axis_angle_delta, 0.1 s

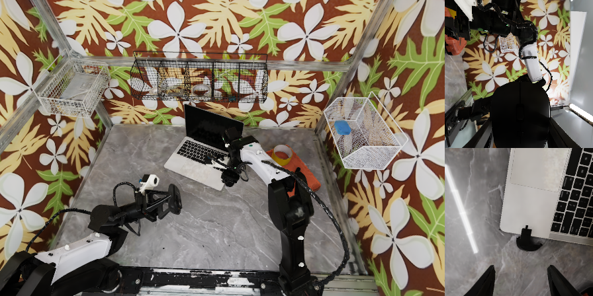R 383 -88 97, 10 23 -97, 97 -22 5, 57. L 196 89 258, 27 -94 22, -5 22 97, 56. Camera -88 -75 888, 61 1 -79, 3 -100 0

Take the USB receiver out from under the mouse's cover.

right position: -0.9 2.6 4.6; rotation: 0.51 -0.59 0.63 17.6; gripper: 5.2
left position: 0.0 0.0 0.0; rotation: -0.29 -0.88 -0.37 0.1; gripper: 4.6
